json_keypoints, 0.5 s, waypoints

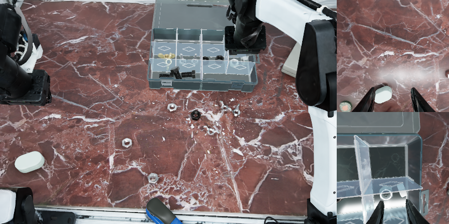R 486 -180 58, 29 -9 -95, -1 -100 9, 29. L 247 305 142, 28 0 -96, 0 -100 0, 49. Camera -124 -5 708, 53 3 -85, 5 -100 0
{"right": {"points": [451.1, -169.2, 172.4, 486.7, -155.4, 56.0, 486.2, -204.0, 60.3]}, "left": {"points": [214.1, 305.3, 257.8, 247.4, 270.2, 142.6, 247.3, 339.6, 142.4]}}

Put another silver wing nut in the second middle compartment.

{"right": {"points": [333.3, -127.7, 218.6, 330.5, -106.3, 96.0, 369.9, -159.5, 103.9]}, "left": {"points": [214.1, 305.3, 257.7, 247.3, 269.9, 142.5, 247.2, 339.9, 142.2]}}
